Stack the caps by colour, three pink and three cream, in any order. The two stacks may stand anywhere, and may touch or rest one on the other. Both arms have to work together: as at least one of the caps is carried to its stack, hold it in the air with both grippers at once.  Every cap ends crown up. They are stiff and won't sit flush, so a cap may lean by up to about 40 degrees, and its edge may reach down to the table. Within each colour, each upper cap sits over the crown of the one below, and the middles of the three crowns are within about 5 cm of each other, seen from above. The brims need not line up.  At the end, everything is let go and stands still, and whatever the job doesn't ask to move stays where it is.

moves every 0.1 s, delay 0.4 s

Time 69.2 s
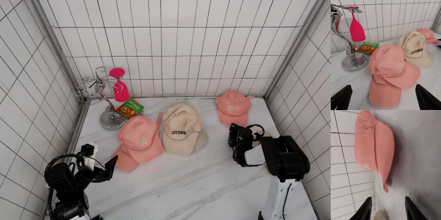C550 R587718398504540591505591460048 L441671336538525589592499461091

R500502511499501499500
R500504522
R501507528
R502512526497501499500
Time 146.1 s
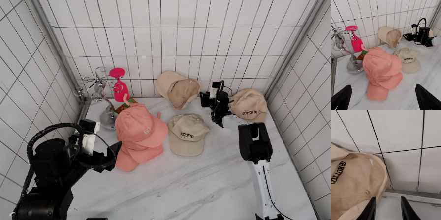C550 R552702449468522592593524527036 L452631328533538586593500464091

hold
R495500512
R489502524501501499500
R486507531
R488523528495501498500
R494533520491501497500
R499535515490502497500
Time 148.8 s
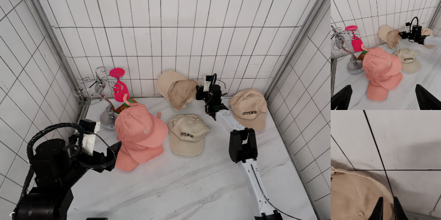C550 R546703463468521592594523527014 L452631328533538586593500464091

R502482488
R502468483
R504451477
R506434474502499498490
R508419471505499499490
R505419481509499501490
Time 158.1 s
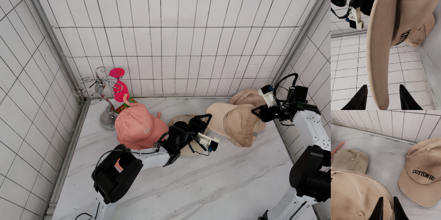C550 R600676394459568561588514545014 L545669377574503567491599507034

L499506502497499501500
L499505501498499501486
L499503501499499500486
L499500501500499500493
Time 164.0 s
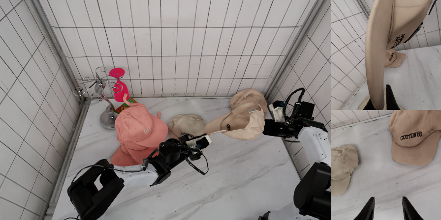C550 R607690376481579559595529492043 L539668354580504560556532423007

R517490520536566526500 L507525490446501466494
R517486519541564528500 L507527489446502467494
R518486521545560531500 L508529489446502467494
R519492522547557533500 L507527489446503467494
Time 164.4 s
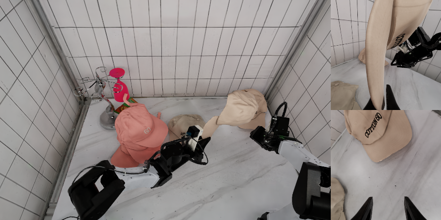C550 R608706377509576565567543440045 L541667351581501559556469423007

R523505528543547530500 L507526489447503467494
R527513534539539526500 L507525489449503468494
R526513532530527517500 L506524490454503472494
R523506530524518510500 L506524491459503476494
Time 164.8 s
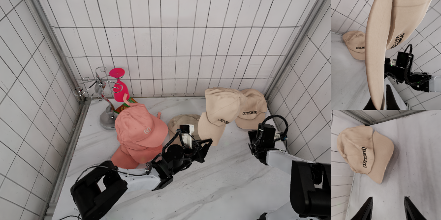C550 R610708381532558575514575435045 L543669349582500558533418453007

R516489523519511505500 L504522492467502481494
R512485515514507502500 L504522493473502486494
R508486507509505501500 L503522494482501493494
R506490505506504501500 L502522496490501498494
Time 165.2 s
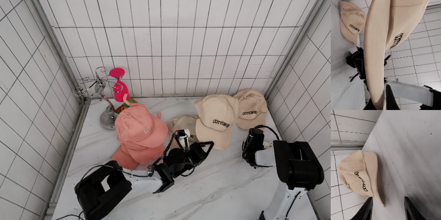C550 R615720388544549575482587454045 L545670346583498556500400496006

R506493503504503501500 L501523497495501502494
R505494503504503500500 L501523497498501505494
R504495503503503500500 L502524497499501506495
R502497502 L502523497500501507494
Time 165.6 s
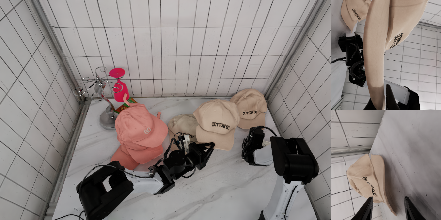C550 R616718391545543578478590463045 L545670345582496557484403517006

L502521497500501506494
L501513497501501505494
R499502499 L501505498501501503494
hold
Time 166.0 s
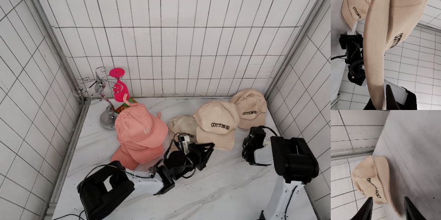C550 R618716392548540578477591467045 L545672345582498557484403519006

hold
hold
hold
hold
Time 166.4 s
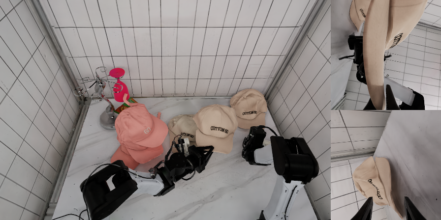C550 R618716392548540578477592467045 L545675345583500556487403519006

hold
hold
L500498500
L500497500
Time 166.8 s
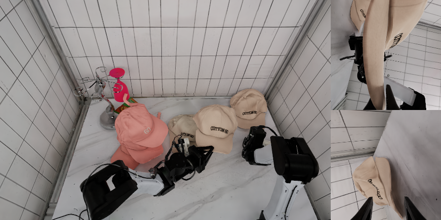C550 R618716392548540578477592467045 L545676345583501556488403519006

L500497500
R506502508 L500497500
R512503518500499500500 L500497500
R515505525 L500497500
R516508526 L500497500
R510508521499497500500 L500497500
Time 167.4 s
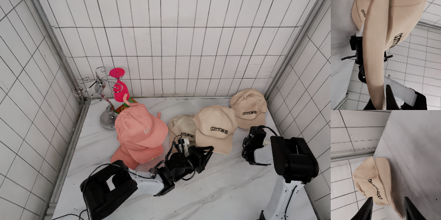C550 R618716392548540578477591467045 L545676345583502556489403519006

R506507517499497500500 L500498500
R503505511499497500500 L500498500
R501503508499497500500 L500498500
R500502505500497499487 L500498500
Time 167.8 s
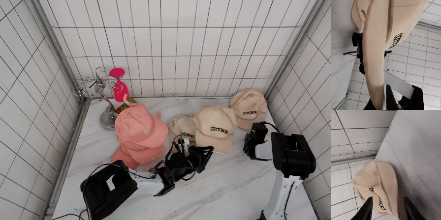C550 R624718400549539578476592468045 L545676345583502556489403519006

R499501503501498499487 L500498500
R498500502502498498478 L500498500
R498497502504499498485 L500498500
R497495501506499498481 L500498500
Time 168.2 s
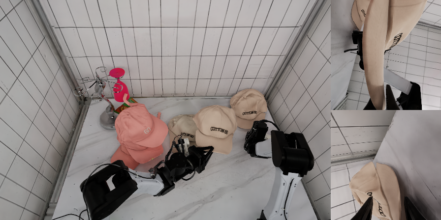C550 R625719402548540578476592468040 L545676345583502556489403519006

R498496498506499498488 L500498500
R499497497505500498487 L500498500
R499497497504500498492 L500498500
R499498498502500498493 L500498500
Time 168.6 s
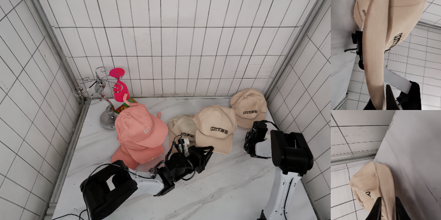C550 R625719403548538579477593470013 L545676345583502556489403519006

R499497499502500499493 L500498500
R499482498501500499493
R499467497 L500498500
R499450493 L500498500
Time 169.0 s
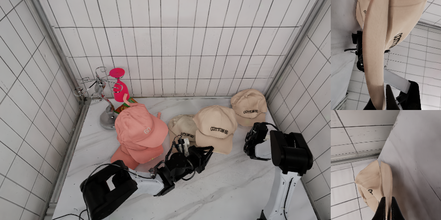C550 R625718402549534580478594473007 L545676345583502556489403520006

R499435491
R499445495504500499493
R500465497504499499493
R500488498
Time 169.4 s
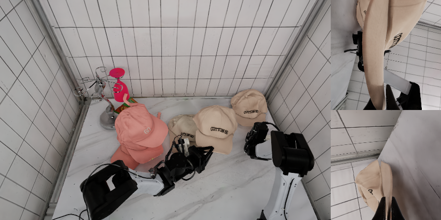C550 R625715401549537579478593471007 L545676345583502556489403520006

R499496498
R498493500
R498491501
R499490502503499499493
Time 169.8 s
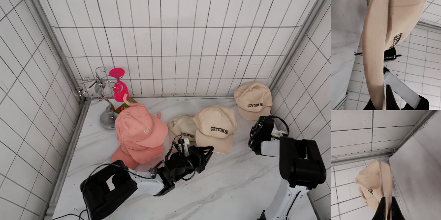C550 R625702400549534580478594473007 L545676345583502556488403520006

R499490502503499499493
R499489502503500499493
R500490502503500499493
R500490501503500500493
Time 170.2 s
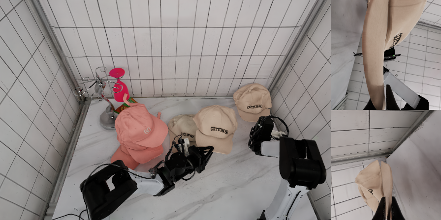C550 R625703399549535580478593472007 L545676345583501556488403520006

R500492501
R500495501
hold
hold
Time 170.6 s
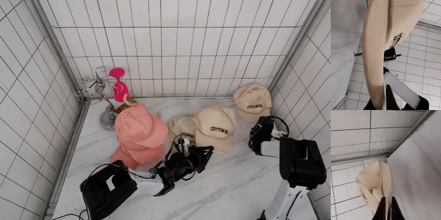C550 R625702399549534580479594473007 L545676345583501556488403520006

hold
R502489498500499500493
R505477496500498500493
R507458492500496500493 L509499497
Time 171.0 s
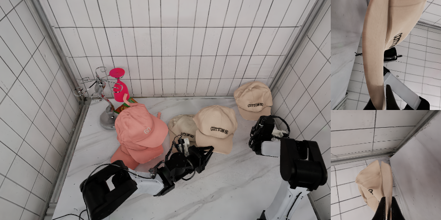C550 R625700400549533581479594474007 L545676345583501556488403520006

R511447488499494500493 L519498493501500502495
R513440482497492500493 L534500487500500504495
R513439478495491501493 L544509484499499508495
R510448474494490501493 L553527483498497513495
R506458472493490501493 L557543483497496517495
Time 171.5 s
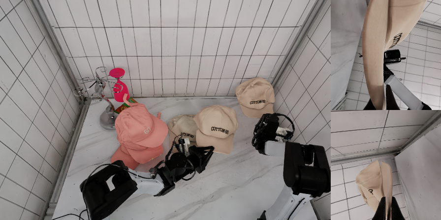C550 R627688397547530583480595477007 L548673343584499555487403519006

R502476475491490502493 L555558483497495520495
R500487480491491502493 L551566483498495520495
R497498489492493502493 L544571485499495520495
R496504496493494502493 L540574487499495519495
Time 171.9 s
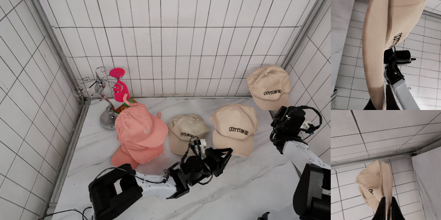C550 R633664389542526587482596480007 L566667335585497552486402517006

R496505501495496501493 L530569490500495517495
R497501502497497500493 L523562493500495515495
R499498503 L511555499500496512495
R500497503 L503549504501496510495
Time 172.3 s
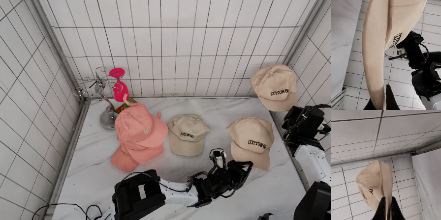C550 R634661383538531587482595474007 L584680327585507552497402518006

R501497503 L497547506501496509495
R501500502 L496544506501497508495
R501503501 L497540505501497507495
R501505501 L496538505501498506495
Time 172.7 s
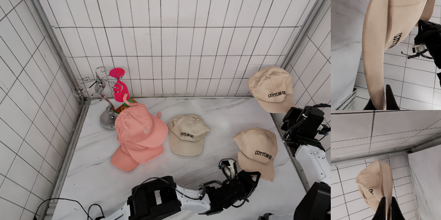C550 R633661383535533587482594471007 L590690323584513553503402519006

R501504501 L496537505501498506495
R501504501 L496535504501498506495
R501503501 L495533504501498507495
L495532504501498507495
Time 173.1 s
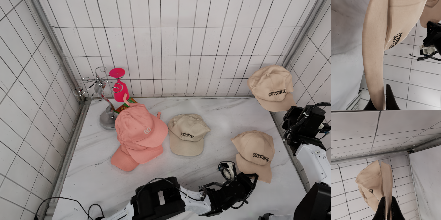C550 R633660383535533588483594471007 L590695324583514554504402519006

L493539503501498510540
L491547502501499514540
L489556500500499517527
L488564499500500520500
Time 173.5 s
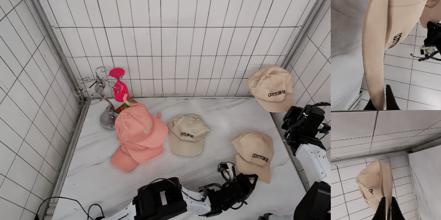C550 R633661384535534587483594471007 L591696324583513554503402519006

L486571498499500523500
L484576497499500525500
L483579496499501525500
L482579495499501525500
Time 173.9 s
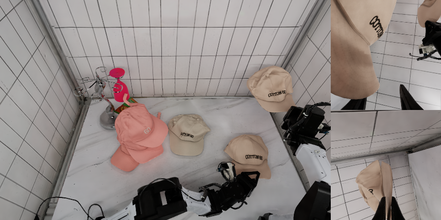C550 R633661384535534587482594471007 L591696324583512554504401517045

L483571495498501522500
L485562496498501519500
L487553497498500517500
L487550497499500515500
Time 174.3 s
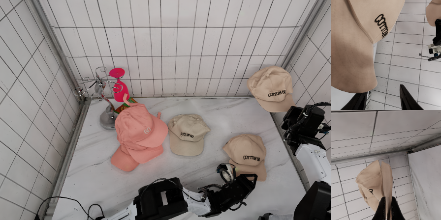C550 R633661384535534587482594471007 L589704323582520554514402516045

L487549497499500515500
L488548497499500514500
L488544498498500513500
L491530499499500509500
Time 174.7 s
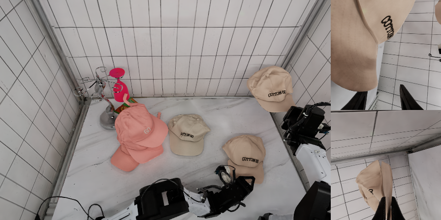C550 R633661384535534587482594471007 L588707323581524553518403516045

L495512500500500504500
hold
L500497501
L500497501
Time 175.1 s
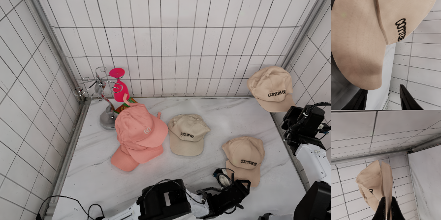C550 R633661384535534587482594471007 L585719322578535552530406518045

L501497501
L500498501
L500498501
L500498501
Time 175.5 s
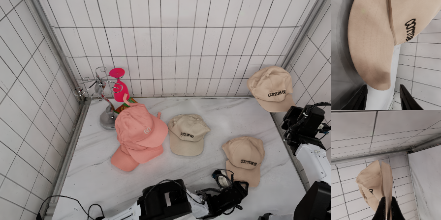C550 R633661384535534587483594471007 L585720322578535552531406517045

L501497501
L501497501
L501497501
L502497507497501497500
L503498513494504496500
L504498515492506495500
L505498518491506494500
L506494511493505493487
L508491502495504492487
L508486497497503490479
L508483497499502488485
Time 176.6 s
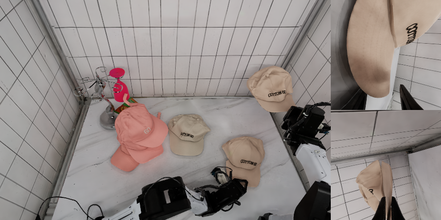C550 R633661384535534587483594471007 L584720326580536549529407521045

L506481498500501487482
L505482498500501487489
L504485497499501489486
L503490497499501492491
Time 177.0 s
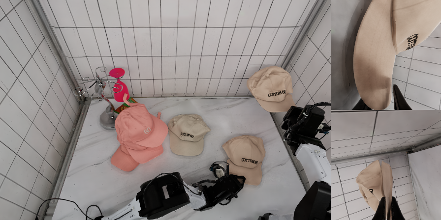C550 R633661384535534587483594471007 L585717328583531547523405522019

L501498497498501496493
L500509496496501501495
L501512492496500503495
L501512489496499503495
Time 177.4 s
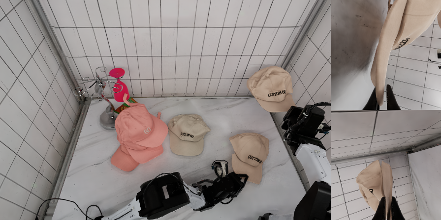C550 R633661384535534587483594471007 L587708329586517548508402519006

L502512486497498503495
L503512484497498503495
L503512485497497503495
L502512489496498503496
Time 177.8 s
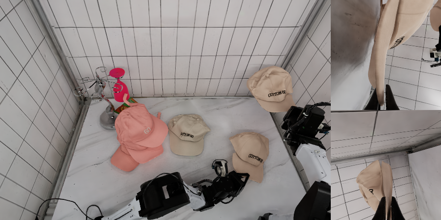C550 R633661384535534587483594471007 L587707329586515549507402519005

L502513490496497503496
L502513490496497504496
L502513491496498504496
L502514493497499504496
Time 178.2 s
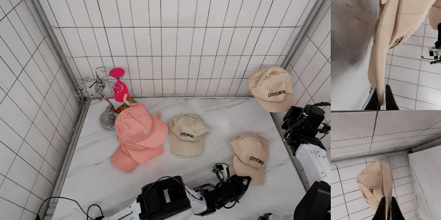C550 R633661384535534587483594471007 L588707325584514552505402519005

L502514496497500504496
L502514497497500505496
L501514497497500505496
L501514497497500505496
